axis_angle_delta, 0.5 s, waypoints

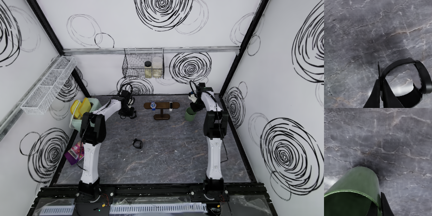R 521 -305 71, 20 8 -98, 35 -94 0, 6. L 512 186 43, 32 -3 -95, -16 -99 -2, 5. Camera -137 -53 882, 65 -1 -76, -2 -100 0

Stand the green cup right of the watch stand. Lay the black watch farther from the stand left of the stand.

right position: 0.3 0.3 0.2; rotation: 0.29 -0.48 0.83 1.8; gripper: 0.0
left position: 0.3 -0.4 -1.8; rotation: -0.75 0.03 -0.66 1.2; gripper: 0.0
